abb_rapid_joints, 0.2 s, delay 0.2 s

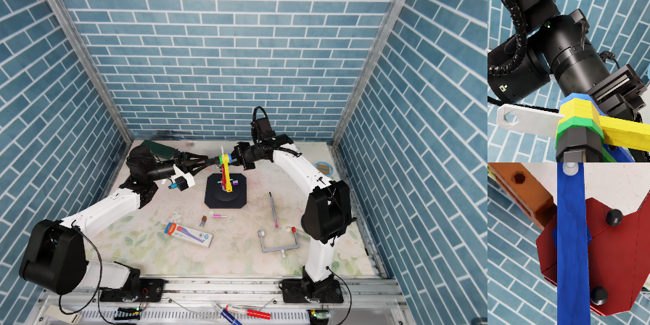R joints 24 106 97 -43 -40 98, 385 -14 242, 17 78 -60, -80 -24 -55, 13. L joints -17 78 49 33 58 68, 314 58 324, 25 -97 3, -30 -11 -95, 23. Camera -151 -63 861, 65 -1 -76, 0 -100 1
T_ROB_R: MoveAbsJ [24.1,105.6,97.2,-42.9,-40.0,97.9], vmax, fine, tool0;
T_ROB_R: g_MoveTo 13.3;
T_ROB_L: MoveAbsJ [-16.9,78.5,48.9,33.3,58.4,68.1], vmax, fine, tool0;
T_ROB_L: g_MoveTo 22.5;

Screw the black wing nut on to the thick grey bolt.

T_ROB_R: g_MoveTo 0.0;
T_ROB_L: MoveAbsJ [-11.5,75.3,46.1,31.4,64.1,64.1], vmax, fine, tool0;
T_ROB_L: g_MoveTo 22.2;
